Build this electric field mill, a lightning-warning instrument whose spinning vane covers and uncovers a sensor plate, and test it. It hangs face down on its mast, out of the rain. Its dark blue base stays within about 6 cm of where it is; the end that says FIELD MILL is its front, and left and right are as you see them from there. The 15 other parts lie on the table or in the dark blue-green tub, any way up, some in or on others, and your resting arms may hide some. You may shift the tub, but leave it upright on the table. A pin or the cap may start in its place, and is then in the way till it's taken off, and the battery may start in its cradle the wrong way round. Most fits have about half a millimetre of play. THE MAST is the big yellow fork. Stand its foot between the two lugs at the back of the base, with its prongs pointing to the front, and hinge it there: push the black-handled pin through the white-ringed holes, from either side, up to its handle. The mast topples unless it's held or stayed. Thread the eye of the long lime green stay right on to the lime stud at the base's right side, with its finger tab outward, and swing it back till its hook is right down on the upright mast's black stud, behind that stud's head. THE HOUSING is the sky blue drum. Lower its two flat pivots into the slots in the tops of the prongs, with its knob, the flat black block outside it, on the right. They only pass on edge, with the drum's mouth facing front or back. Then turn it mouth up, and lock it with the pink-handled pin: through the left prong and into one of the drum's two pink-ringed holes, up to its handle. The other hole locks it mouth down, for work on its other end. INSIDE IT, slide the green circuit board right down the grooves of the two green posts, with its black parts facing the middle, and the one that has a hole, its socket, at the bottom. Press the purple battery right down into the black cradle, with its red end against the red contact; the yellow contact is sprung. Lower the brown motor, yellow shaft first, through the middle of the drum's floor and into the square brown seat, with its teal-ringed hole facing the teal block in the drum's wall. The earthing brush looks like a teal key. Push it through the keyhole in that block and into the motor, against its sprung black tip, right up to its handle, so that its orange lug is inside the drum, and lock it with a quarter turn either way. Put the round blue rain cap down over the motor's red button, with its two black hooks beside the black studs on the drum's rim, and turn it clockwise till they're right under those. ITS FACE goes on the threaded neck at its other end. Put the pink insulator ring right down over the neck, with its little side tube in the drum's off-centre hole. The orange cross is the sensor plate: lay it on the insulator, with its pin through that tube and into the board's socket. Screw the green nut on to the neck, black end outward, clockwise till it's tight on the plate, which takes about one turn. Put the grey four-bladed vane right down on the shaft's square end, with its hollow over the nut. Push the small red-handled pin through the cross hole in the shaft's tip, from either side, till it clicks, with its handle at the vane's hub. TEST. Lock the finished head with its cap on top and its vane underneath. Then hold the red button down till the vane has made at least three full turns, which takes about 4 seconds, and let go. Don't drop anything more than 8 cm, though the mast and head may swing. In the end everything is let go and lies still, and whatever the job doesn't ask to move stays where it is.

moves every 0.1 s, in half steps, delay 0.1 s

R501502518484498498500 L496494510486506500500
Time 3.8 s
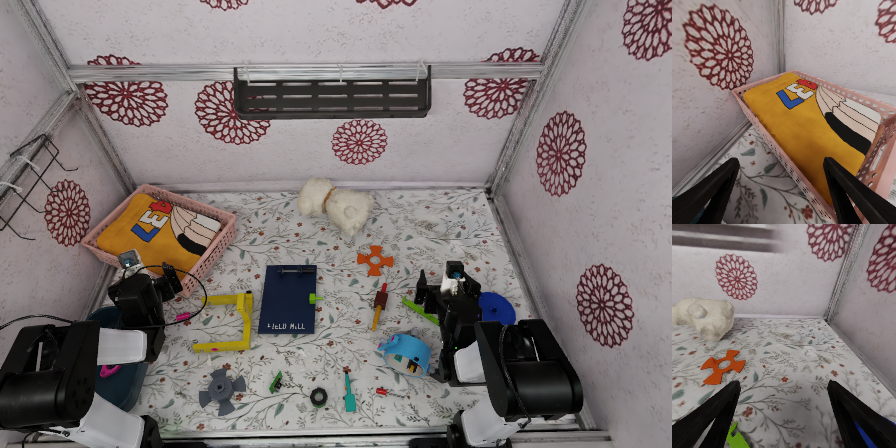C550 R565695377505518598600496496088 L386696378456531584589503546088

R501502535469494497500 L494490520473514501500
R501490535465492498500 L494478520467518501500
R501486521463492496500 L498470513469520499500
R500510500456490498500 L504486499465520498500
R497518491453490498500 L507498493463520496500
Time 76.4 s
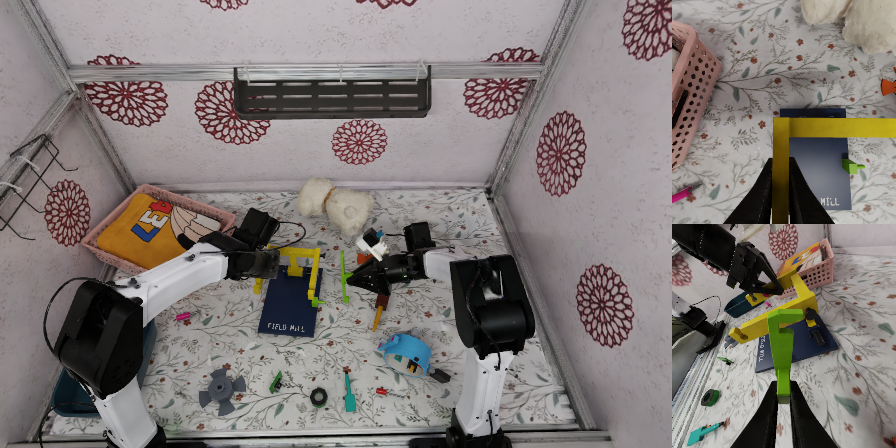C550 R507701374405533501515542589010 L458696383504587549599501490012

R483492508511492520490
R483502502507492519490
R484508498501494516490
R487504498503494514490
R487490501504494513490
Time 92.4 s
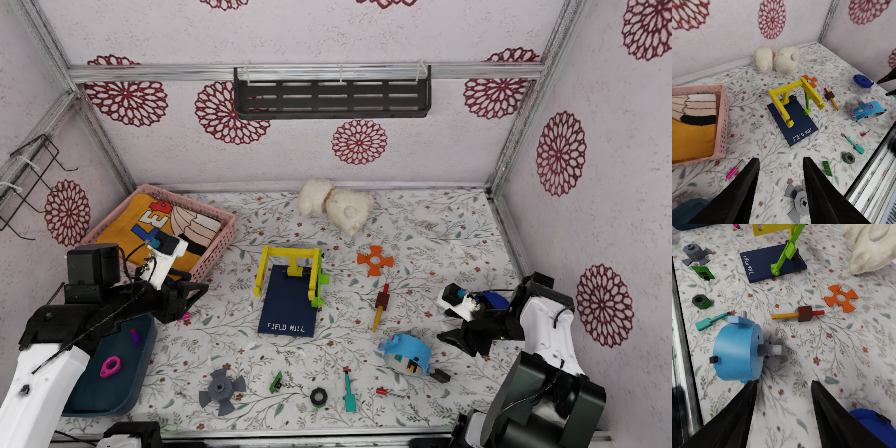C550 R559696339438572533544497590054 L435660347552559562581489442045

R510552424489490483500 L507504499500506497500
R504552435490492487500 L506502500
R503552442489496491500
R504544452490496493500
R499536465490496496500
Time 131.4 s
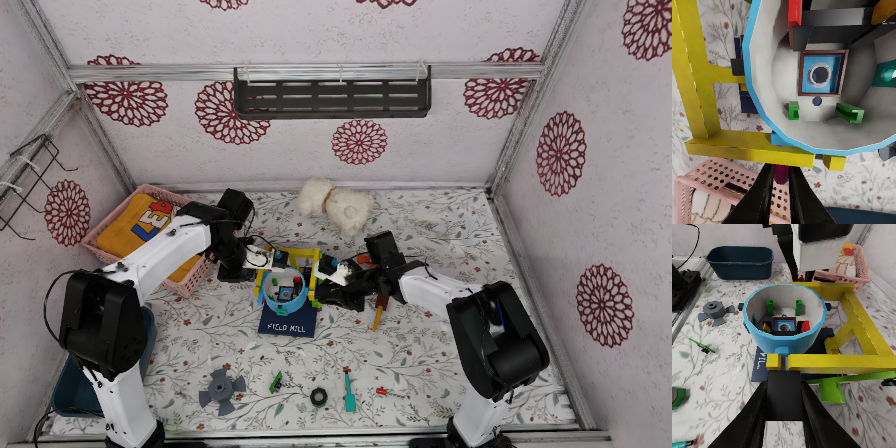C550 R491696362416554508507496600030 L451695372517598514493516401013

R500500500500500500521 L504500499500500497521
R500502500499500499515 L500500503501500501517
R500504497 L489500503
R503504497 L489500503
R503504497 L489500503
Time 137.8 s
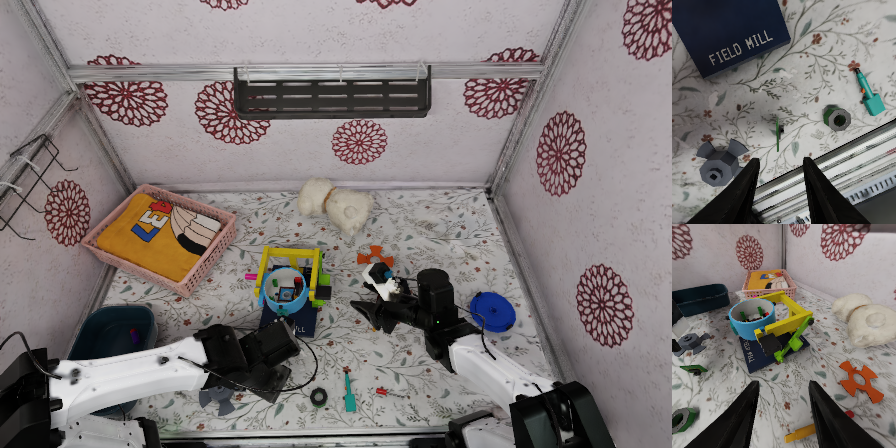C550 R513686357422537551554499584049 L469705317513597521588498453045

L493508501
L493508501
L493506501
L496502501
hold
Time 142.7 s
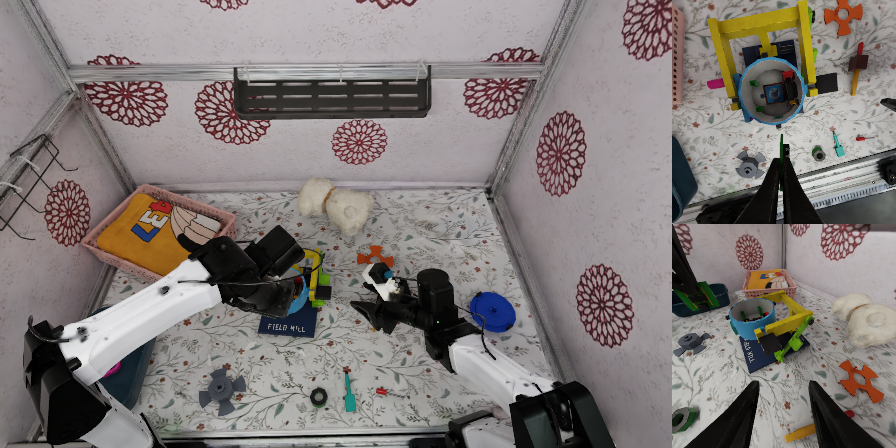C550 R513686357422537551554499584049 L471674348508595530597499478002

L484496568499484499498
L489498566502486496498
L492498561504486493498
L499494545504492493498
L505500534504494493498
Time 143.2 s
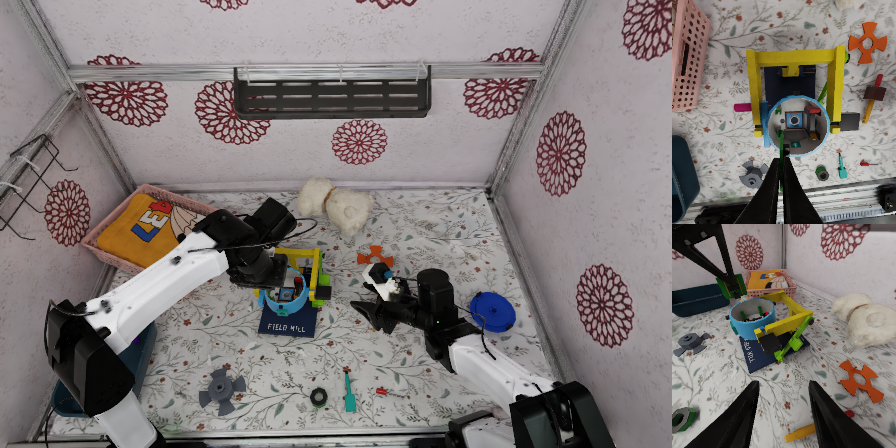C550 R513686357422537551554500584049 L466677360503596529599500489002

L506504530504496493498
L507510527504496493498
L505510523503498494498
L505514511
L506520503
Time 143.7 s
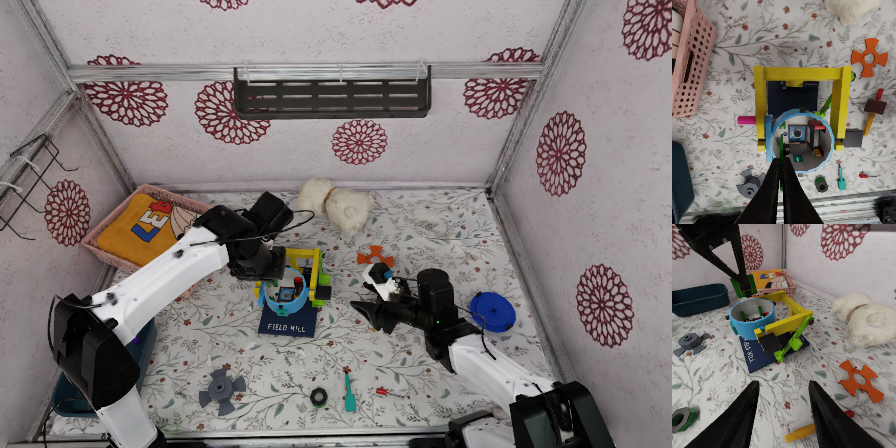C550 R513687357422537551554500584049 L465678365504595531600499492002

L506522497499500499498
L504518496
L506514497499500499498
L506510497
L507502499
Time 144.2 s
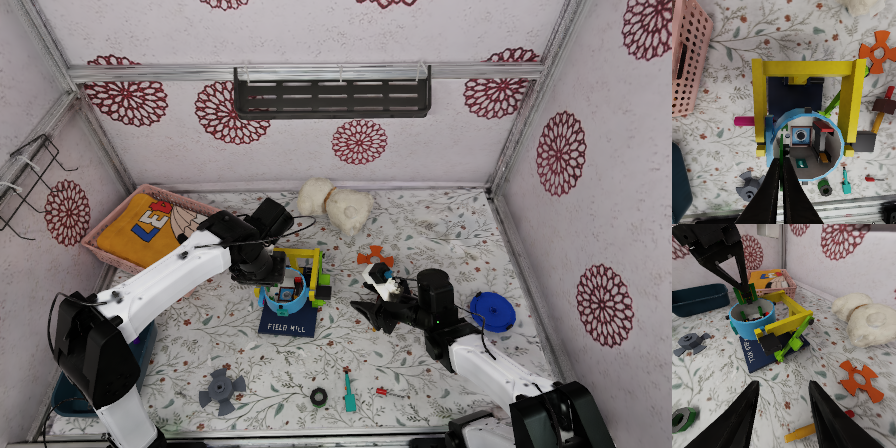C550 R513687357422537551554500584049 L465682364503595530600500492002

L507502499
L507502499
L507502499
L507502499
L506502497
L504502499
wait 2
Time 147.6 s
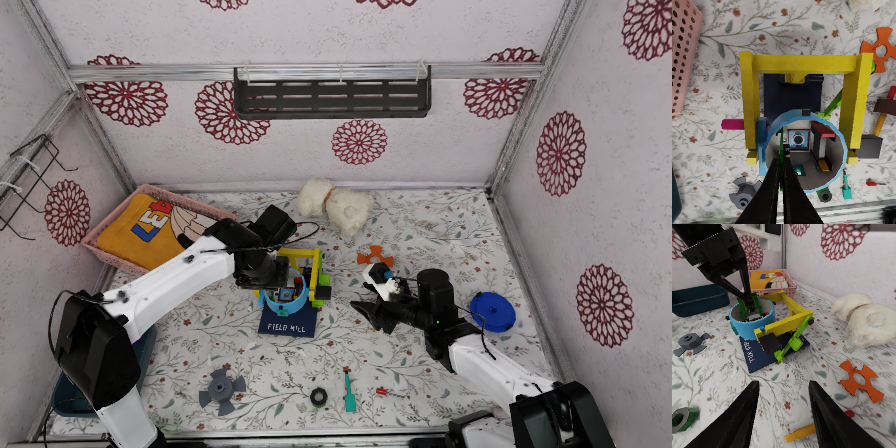C550 R513687357422537551554500584049 L466686364504595530600498492002

hold
L500498500
hold
L499496499
L499492499
L494490500
L490486501496498501498
L490488501
L493490501
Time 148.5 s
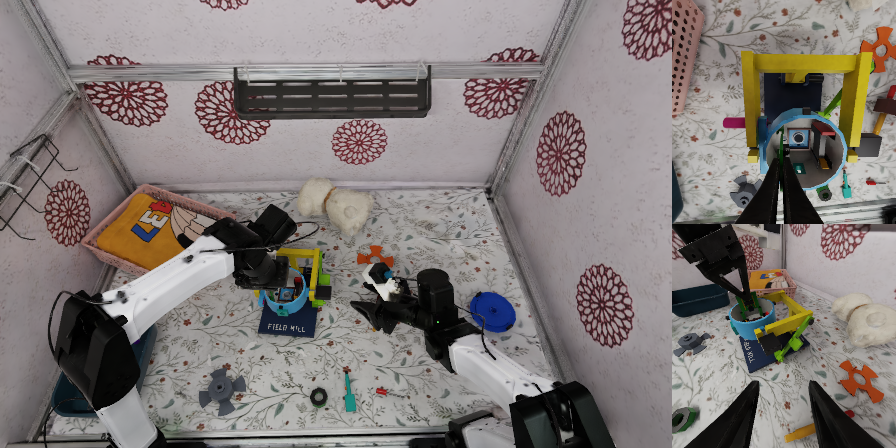C550 R513687357422537551554500584049 L466685364504595530600498492002

L494496500
L494496500
L496496501
L496496501
L497496503
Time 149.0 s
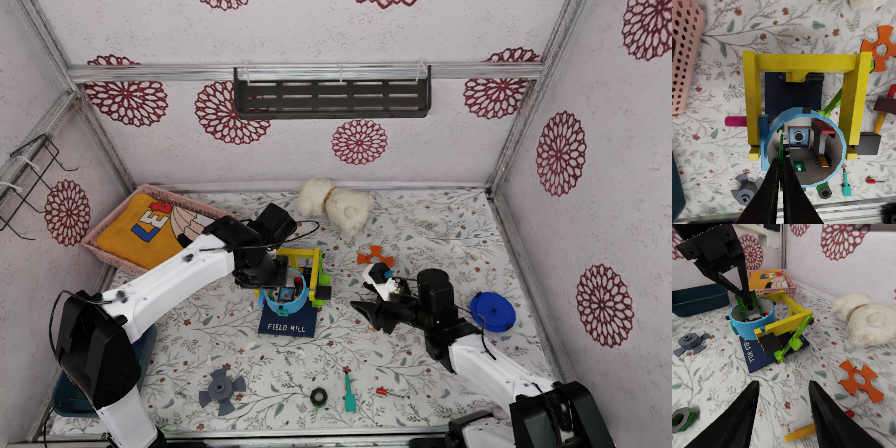C550 R513687357422537551554500584049 L466684364503596529600499493002

L497498503
hold
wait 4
L501502499504500502498
L503506497
L503508497
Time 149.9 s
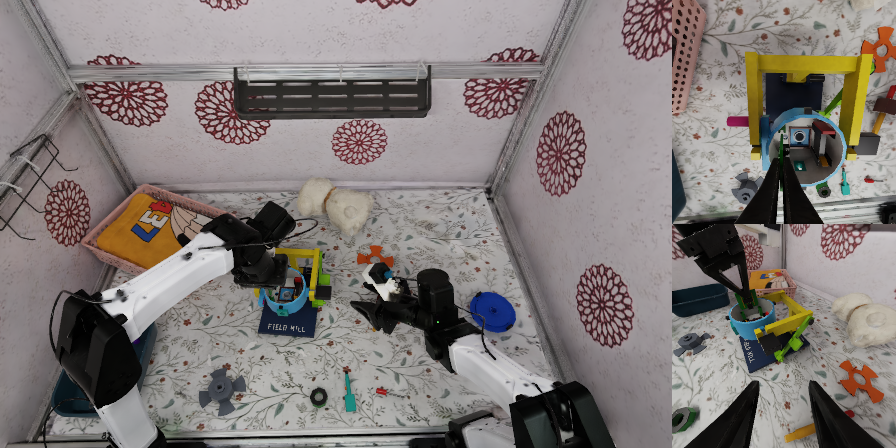C550 R513687357422537551554500584049 L466684364504596528600498493002

L499510499
L499512499
L499512499
L500512500504500502498
L500512500
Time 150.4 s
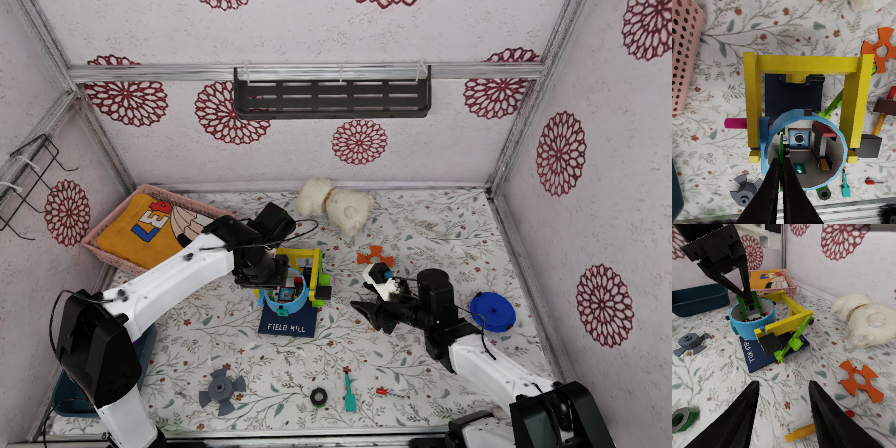C550 R513687357422537551554500584049 L466685364504596529600498493002

L500514500
L500516500
L500520500
L500500500500500500498
L500500500
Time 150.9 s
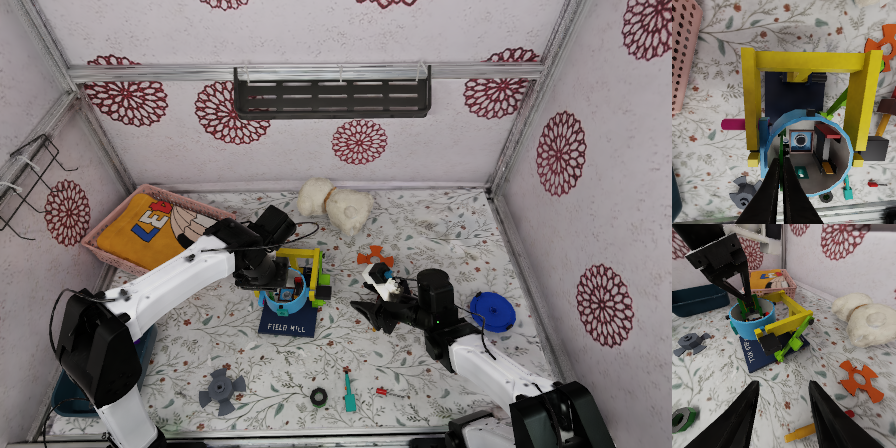C550 R513687357422537551554500584049 L465687364503596528600499493002

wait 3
L506504497
L506510497
L504514499
L503518500
L501522499
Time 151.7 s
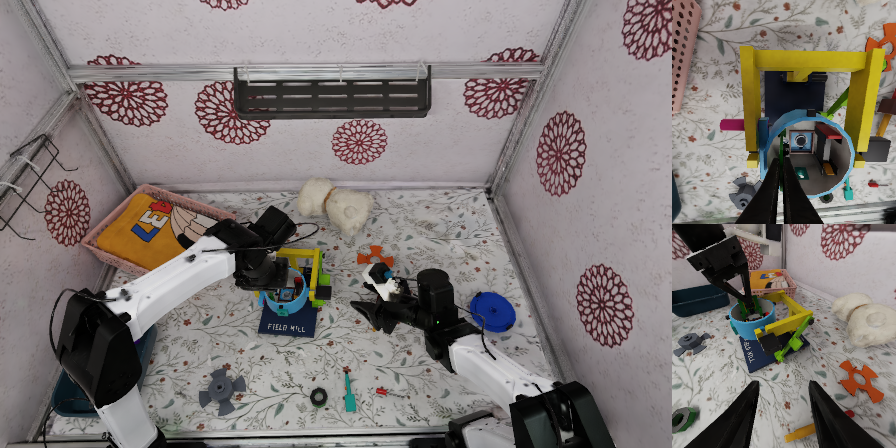C550 R513687357422537551554500584049 L466688364503596528600499493002

L503524497
L503520497
L502518496
L500518494
L499520493
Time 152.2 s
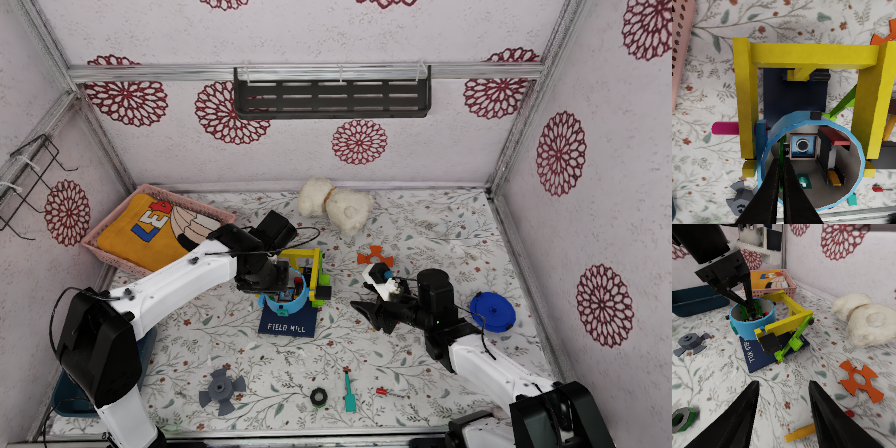C550 R513687357422537551554500584049 L466691364504596529600498493002

L499514493
L499508493
L499508493
L499508493
L499508493
L499508493
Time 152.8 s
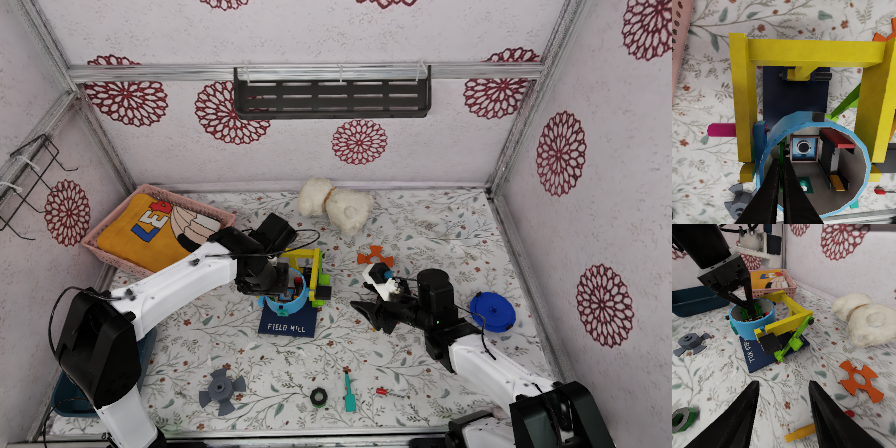C550 R513687357422537551554500584049 L466692364504596529600498493002

L499508493
L499508493
L500500500500500500498
hold
hold
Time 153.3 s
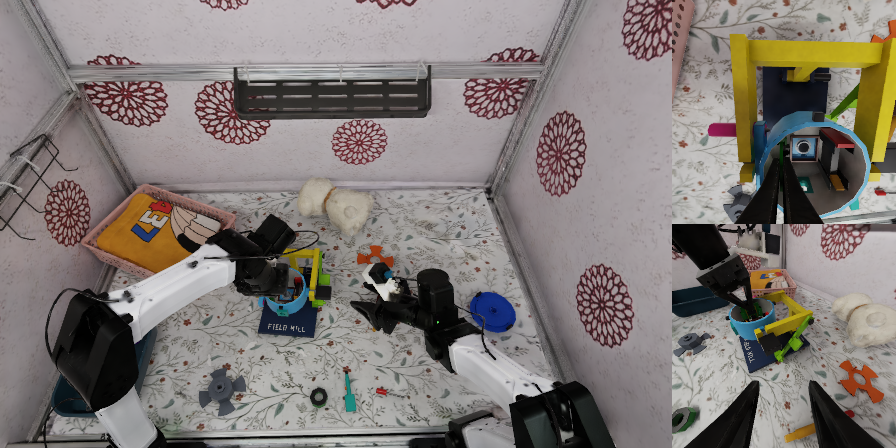C550 R513687357422537551554500584049 L466692364504595530600498493002

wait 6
L500500500500500500514
L500500500500500500508
L500500500500500500505
hold
L496500501
L496500501
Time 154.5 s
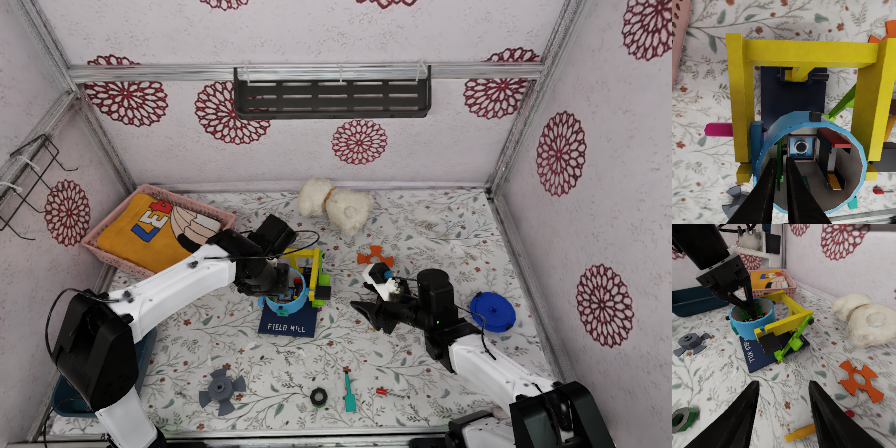C550 R513687357422537551554500584049 L466692364505595530600497493009

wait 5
L494480497500500503500
L492460491497500503500
L479426490496498504527
L469402488496496504527
L451388483494494506515
L430386476490490507500
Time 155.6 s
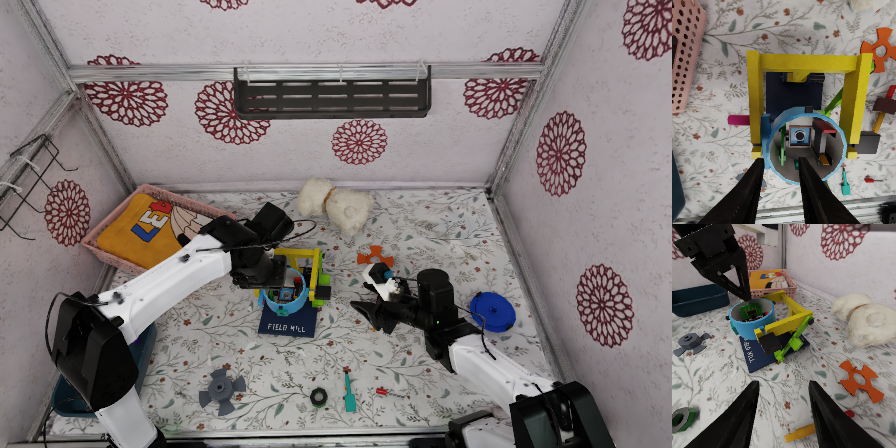C550 R513687357422537551554500584049 L464680363503596528600499494035

L413392476491490505500
L406398474491490505500
L401430475491490503500
L403450480493490501500
L417470480494494500500
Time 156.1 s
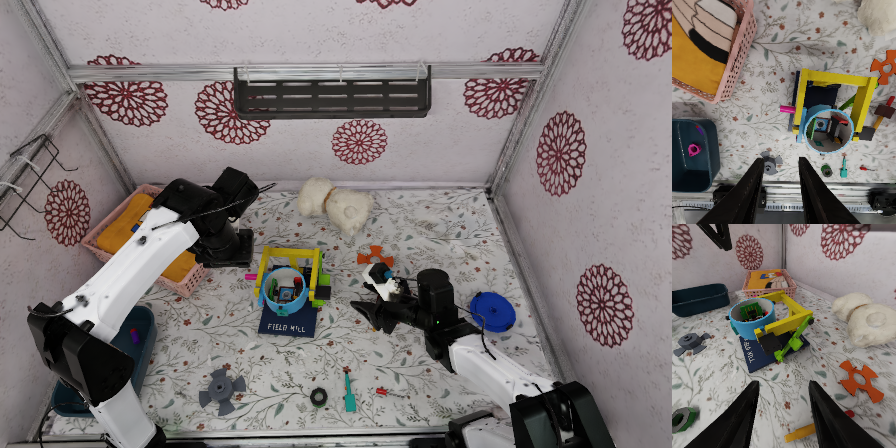C550 R513687357422537551554500584049 L446665364496597524600502506035

L424482484494494497500
L427492487496494496500
L427500487496492496500
L425506483496492496500
L427506482496492496500
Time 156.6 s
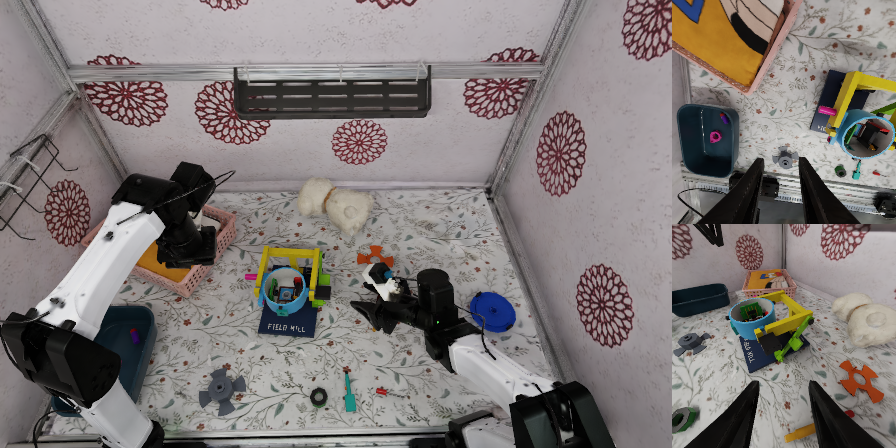C550 R513687357422537551554500584049 L428666362492598517598505517035

L430504482497492494500
L431504480499492493500
L433506476499492493500
L437506475502492493500
L437508475503492492500
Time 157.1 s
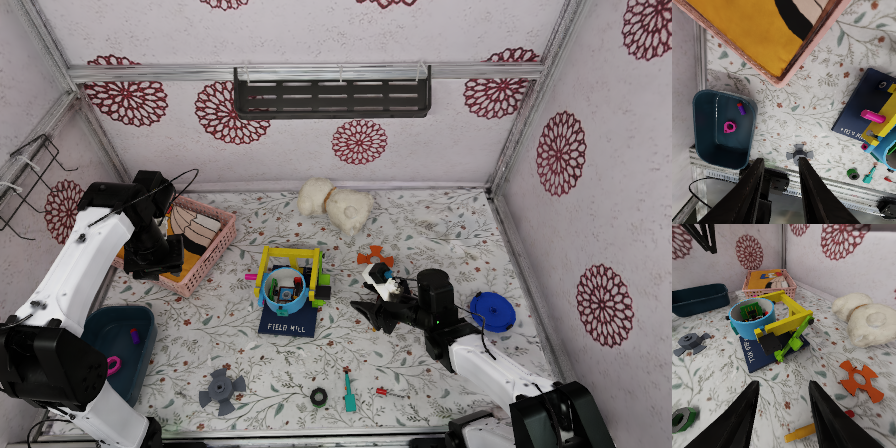C550 R513687357422537551554500584049 L411671358491599508596506527035

L435510473503490492500
L438508476506490492500
L440514480507490493500
L441520482510490493500
L445522486510490493500
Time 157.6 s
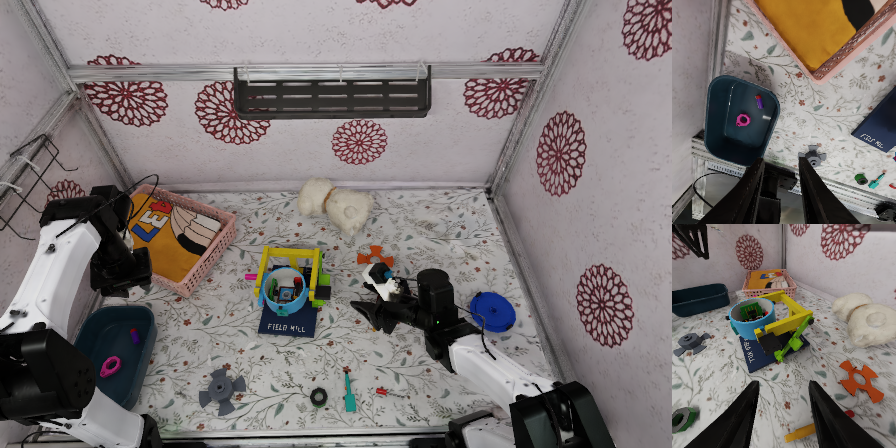C550 R513687357422537551554500584049 L396676351493600503592505539035

L451536495511490495500
L459546503511492495500
L465554506511492495500
L470560512513494496500
L474566516513496496500
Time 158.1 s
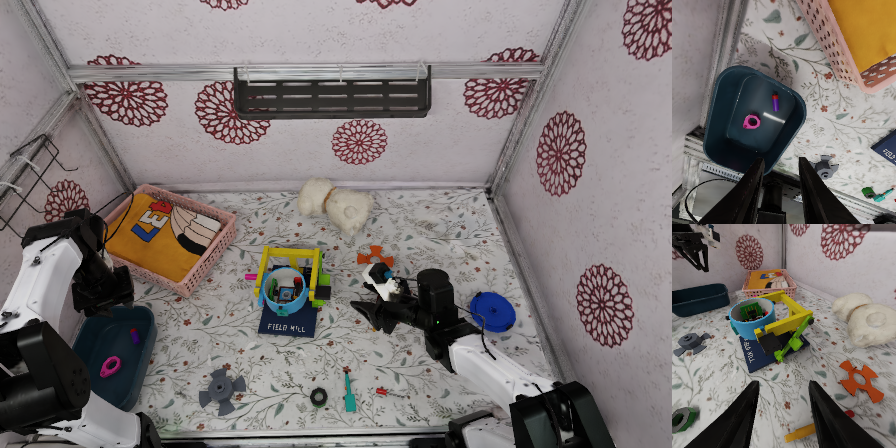C550 R513687357422537551554500584049 L385688347495600500588505548035

L480570517510496496500
L483568514510496496500
L488562511507498496500
L491552508507498496500
L493542510507500496500
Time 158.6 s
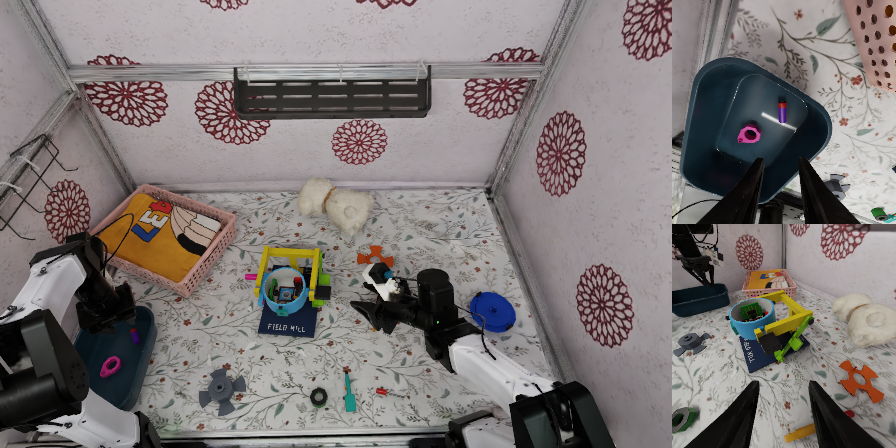C550 R513687357422537551554500584049 L382702345496600498586504552035

L494530511509500497500
L497526508507500496500
L500522508506500494500
L501522507503500494500
L503520506503502494500
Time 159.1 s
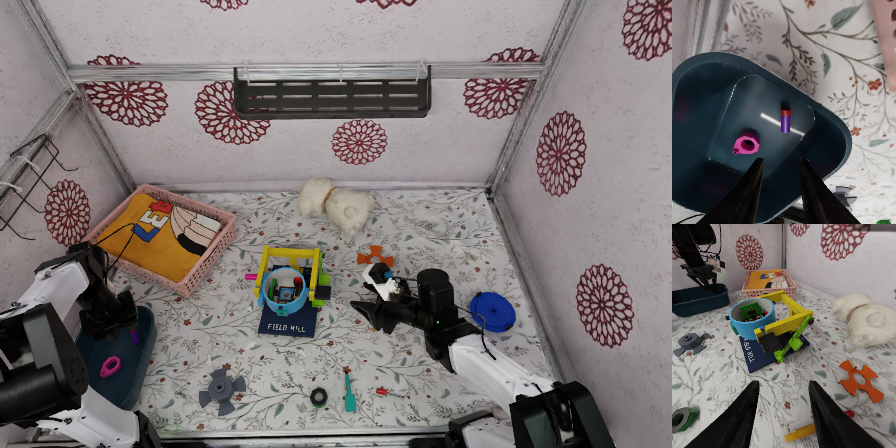C550 R513687357422537551554500584049 L381708345497600498585504553035

L504518504503502494500
L503518503503502494500
L503518503503502494500
L504512504503502494500
L506506506504502496500
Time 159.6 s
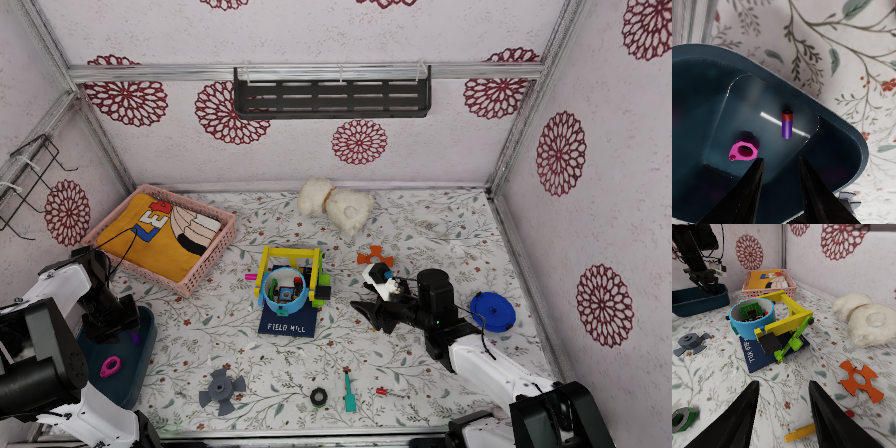C550 R513687357422537551554500584049 L381711344498600496585504553035

L504502507504502496500
L504502507504502496500
L506502506504502496500
L506500506504502496500
L504500504
L503500503
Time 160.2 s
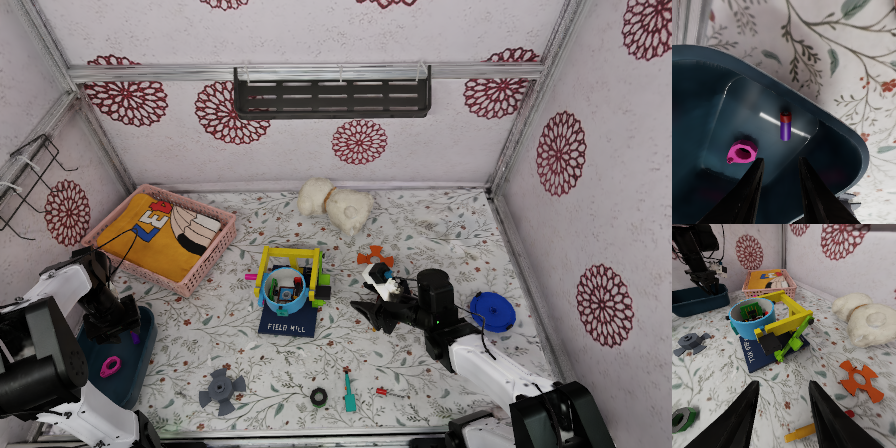C550 R513687357422537551554500584049 L381711345499600498585502553035

hold
hold
hold
hold
hold
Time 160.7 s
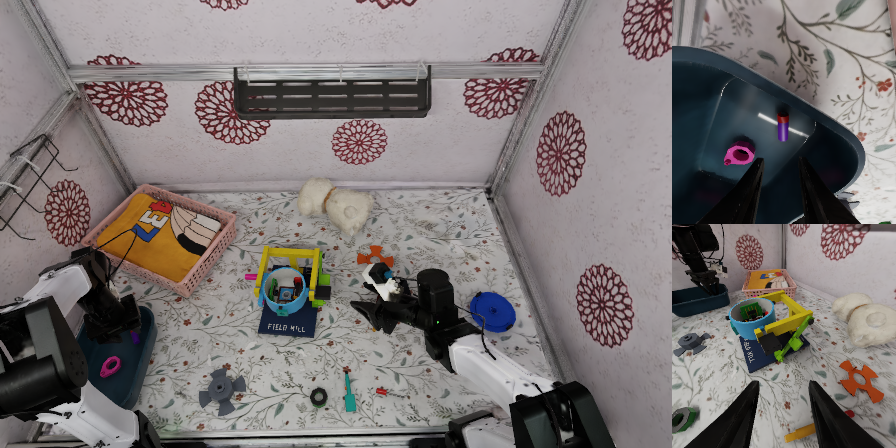C550 R513687357422537551554500584049 L381711345500600498585501552035

L498516507503500500500
L498528513
L498532516504500499500
L495532518
L495528518
L494524517
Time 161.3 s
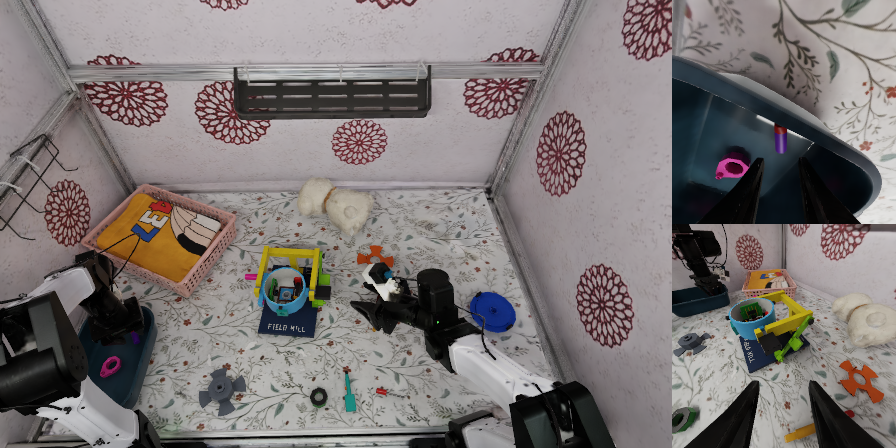C550 R513687357422537551554500584049 L381716347500600500585500552035

L494518511
L496516510
L494516508
L496518507
L497520506
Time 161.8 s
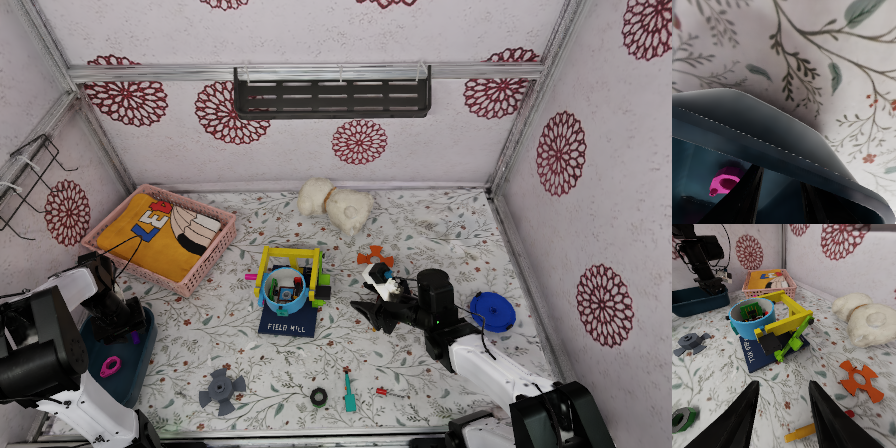C550 R513687357422537551554500584049 L380719349500600501585499552035

L497518506
L497514506
L498508504
L500506503500500500489
L499504501500500500489
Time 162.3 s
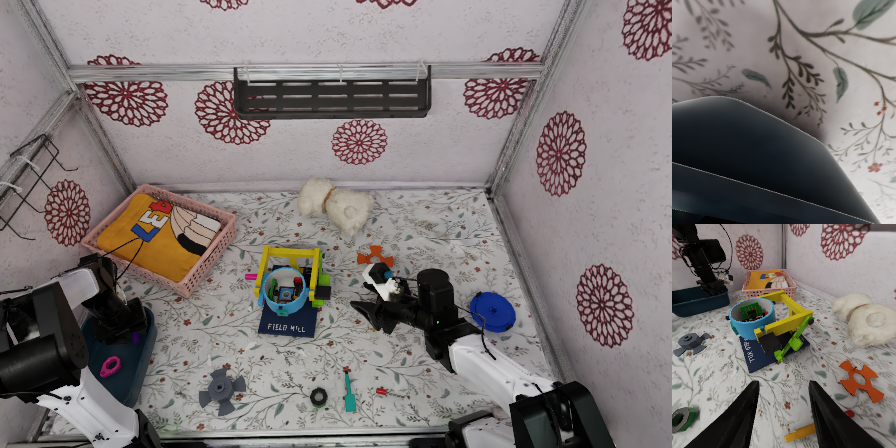C550 R513687357422537551554500584049 L380721349500600501585499552031

L500504500500500500493
L500504500
L500504500
hold
L500502500499500501481
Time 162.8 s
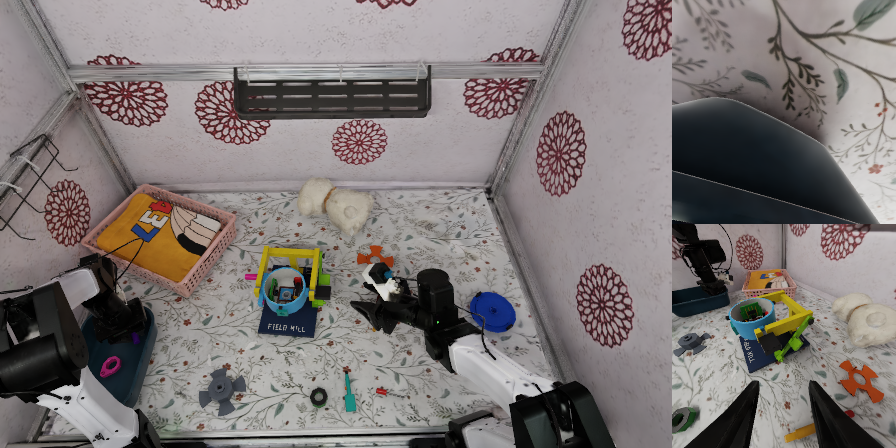C550 R513687357422537551554500584049 L380722349500600501585499552025

L500500500500500500481
L500500500500500500492
L500500500500500500494
L500500500500500500494
L500500500500500500494
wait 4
L503464497499500501490
L504430496496502501490
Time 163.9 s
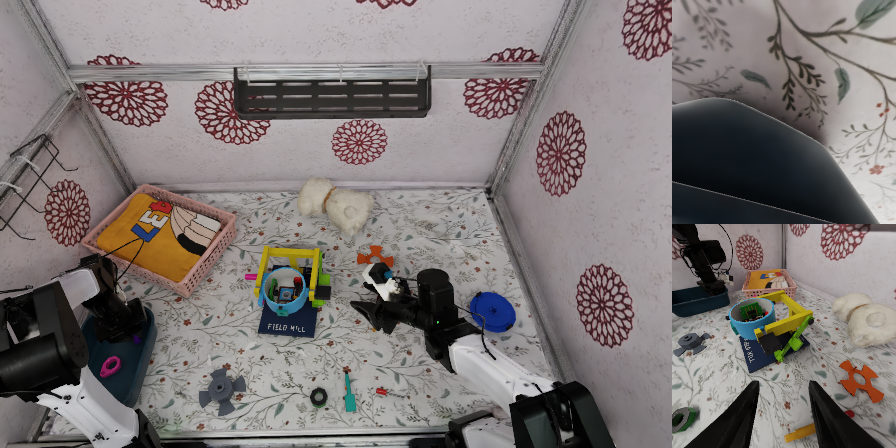C550 R513687357422537551554500584049 L380722349500600501585499552013

L520392509497504500490
L529362527503508500490
L552356534506512497490
L566362528502512496490
L584380524502512493490
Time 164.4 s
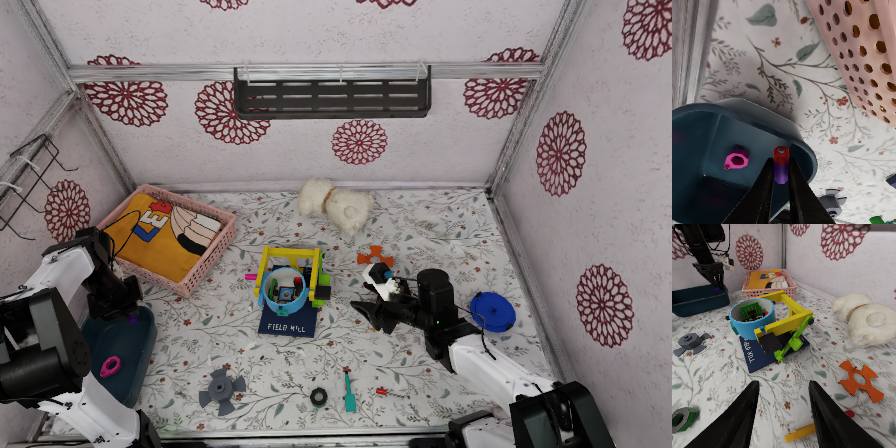C550 R513687357422537551554500584049 L385701357500600503589499546013

L594392529503512492490
L594416526502510490490
L589434523502508490490
L580452523500506492490
L580464520497508491490
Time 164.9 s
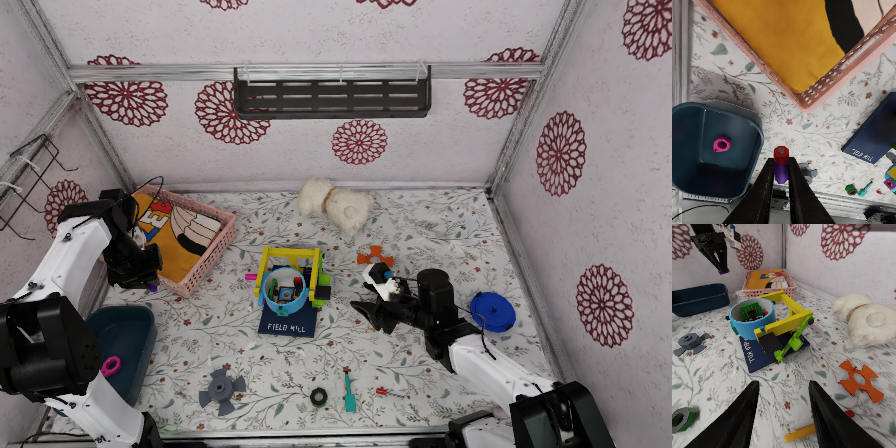C550 R513687357422537551554500584049 L402685365504600507593494535013

L583464523499508493490
L583462523502508493490
L584462519503508492490
L586464515503508492490
L586464512502508493490
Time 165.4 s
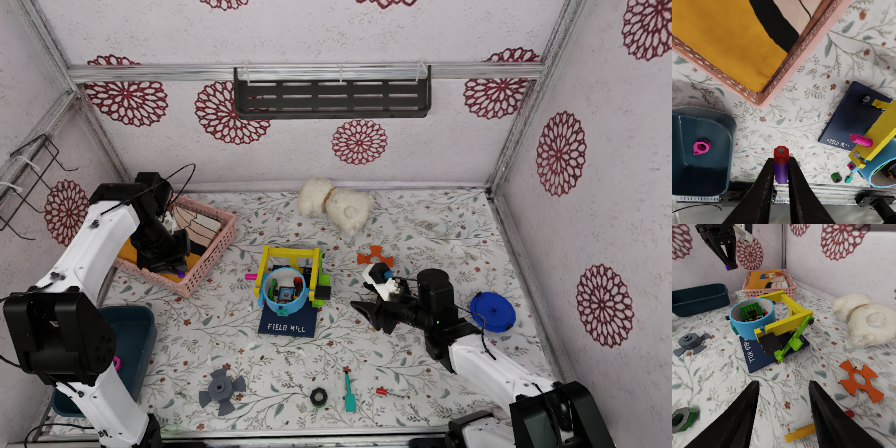C550 R513687357422537551554500584049 L418680370509599508596490526013

L589464509500510492490
L590464505500510492490
L589466500500510492490
L589468495500510492490
L589468492500510492490
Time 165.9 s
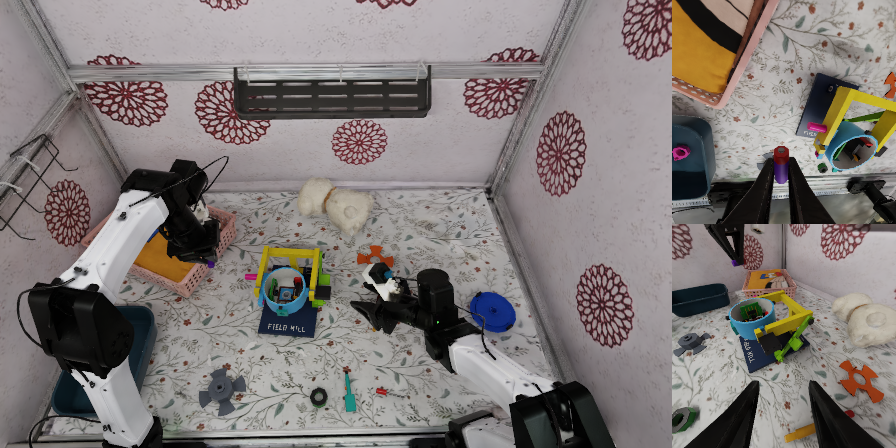C550 R513687357422537551554500584049 L436674373513599509598485515013

L589468492502508490490
L589470492503508492490
L592472492504508490490
L592476492504510490490
L565480493503506492490
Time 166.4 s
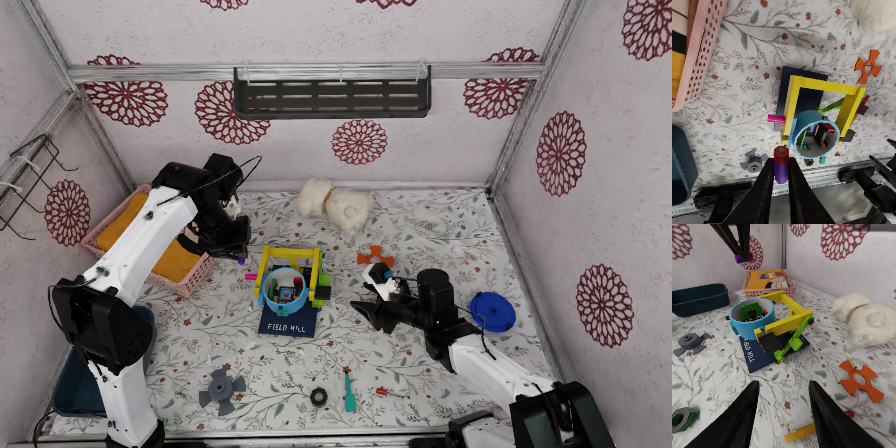C550 R513687357422537551554500584049 L454670371519598510598481505013

L565490493504506490490
L572496492504506490490
L588500493506510489490
L574502496504508490490
L567516494503508489490
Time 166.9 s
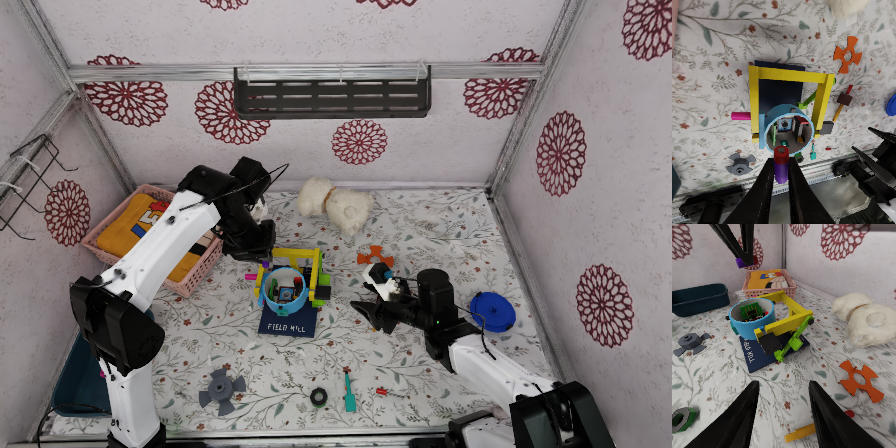C550 R513687357422537551554500584049 L468671368523597508597477496013

L561524491503506492490
L563532487503508492490
L553520488503506492490
L543518492503504492490
L531518498504502493490
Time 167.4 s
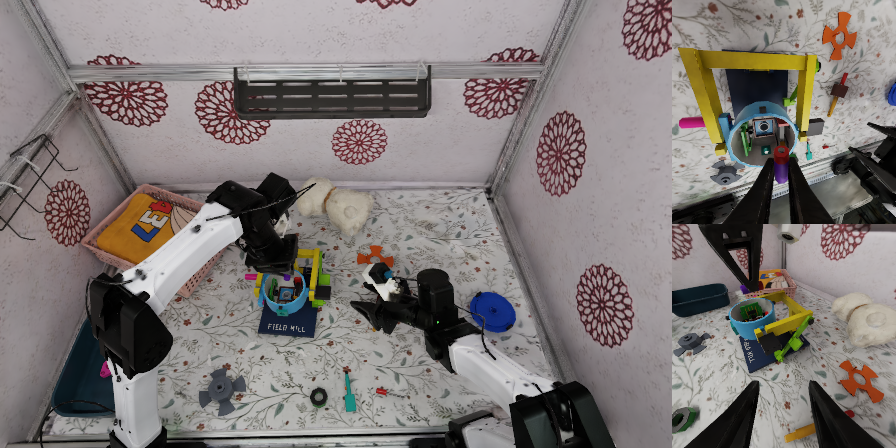C550 R513687357422537551554500584049 L477678365526597505596475491013

L526520495
L523514495503502494490
L521500496506500494490
L516494499506500494490
L510498499
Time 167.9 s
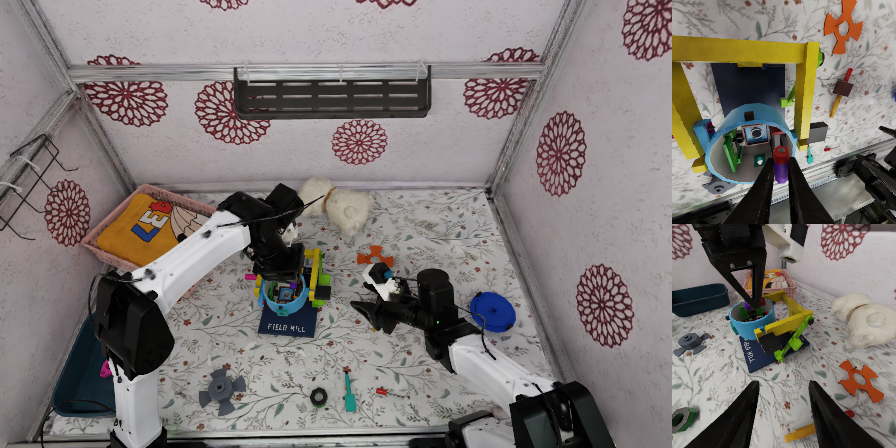C550 R513687357422537551554500584049 L479684364525597504596475490013

L506498497503498497490
L506498494
L506496494503498497490
L506496494
L506488497
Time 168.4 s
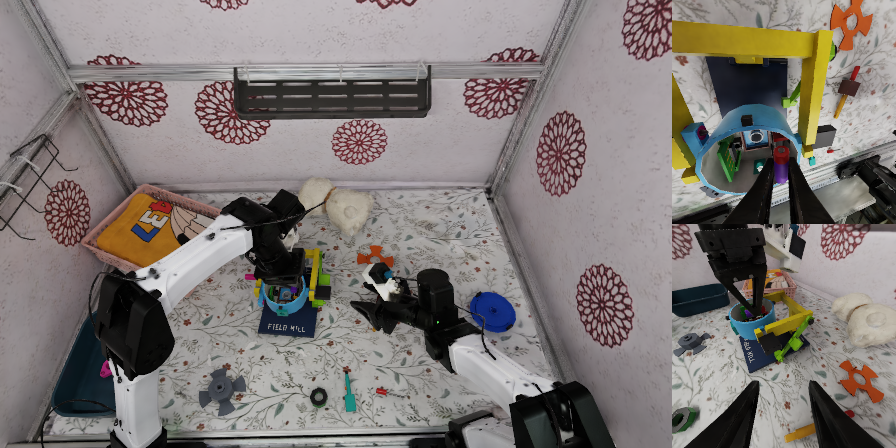C550 R513687357422537551554500584049 L479688363524597502597476491013

L507484499504498496490
L507480499504498496490
L507480499504498496490
L507480499504500496490
L507480499504500496490
L507480499504500496490
L506480500504500496490
L504480502504500496490
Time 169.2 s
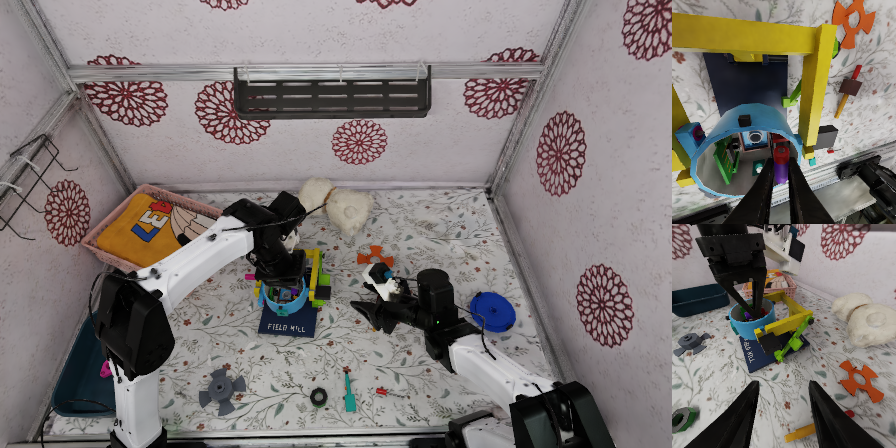C550 R513687357422537551554500584049 L479688363524597502597476491013

L501484501
L503488503
L501494501
hold
hold
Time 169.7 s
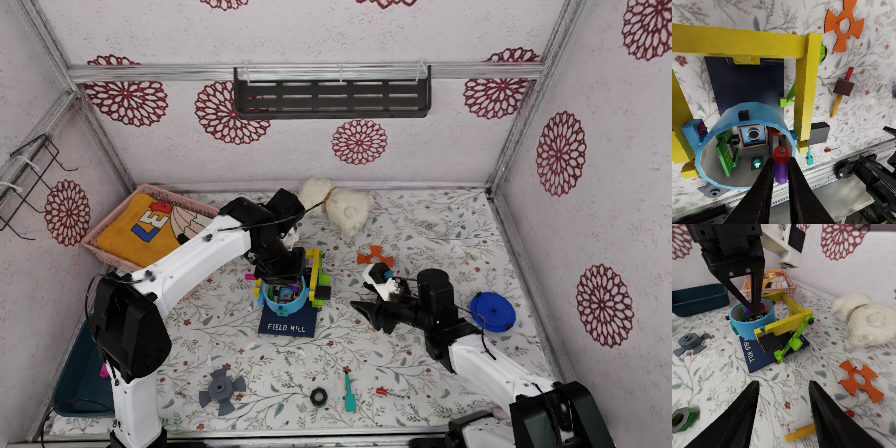C550 R513687357422537551554500584049 L479685363526596504596474491013

hold
L500506500503498500490
L499510501504496499490
L499514501
L496520498
L497522500
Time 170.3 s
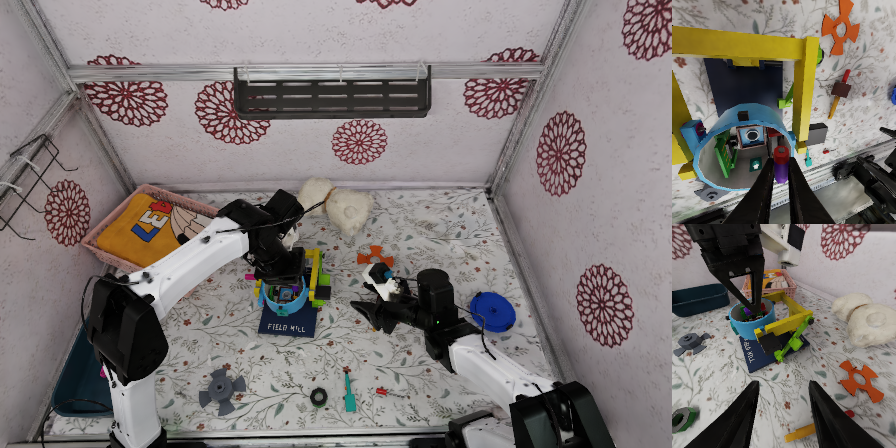C550 R513687357422537551554500584049 L480685363528596507596473491013

L496522498
L496520498
L496520498
L494520497
L494520497
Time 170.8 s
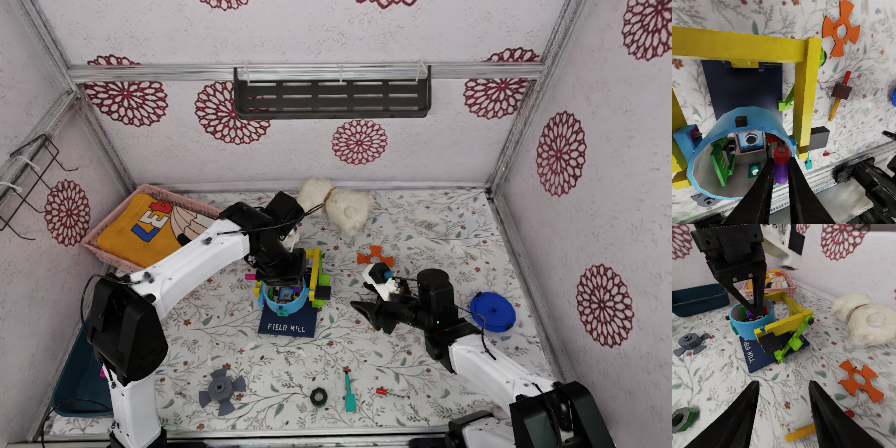C550 R513687357422537551554500584049 L480687364528596507596472491013

L494522497
L494522497
L494524497
L494524497
L494524497
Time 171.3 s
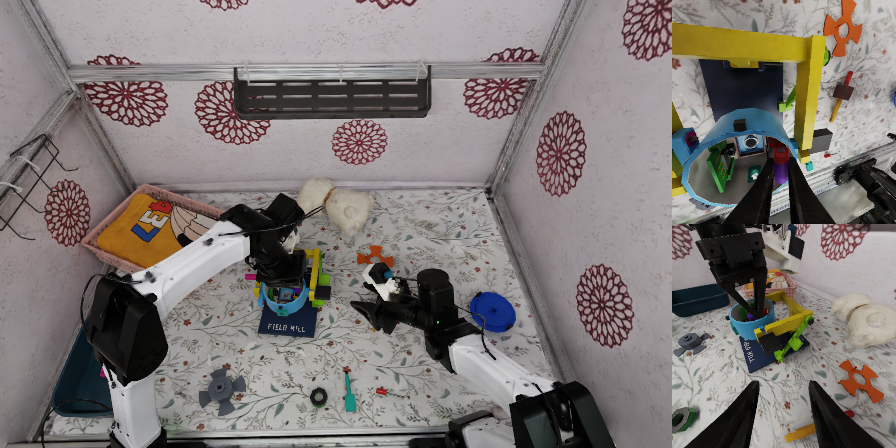C550 R513687357422537551554500584049 L480688364528596507596472491013

L494526497
L494522497
L496518498
L494516500
L494514500
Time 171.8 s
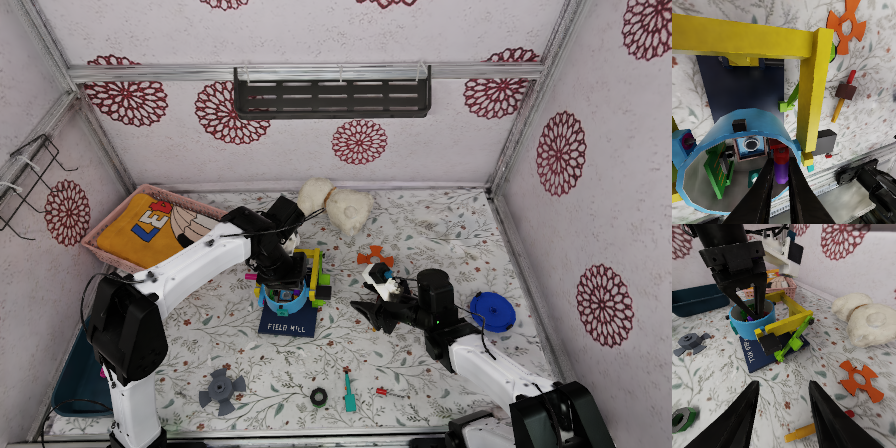C550 R513687357422537551554500584049 L480690363528596507596473491013

L494514500
L496512498
L497512500
L497512500
L497512500
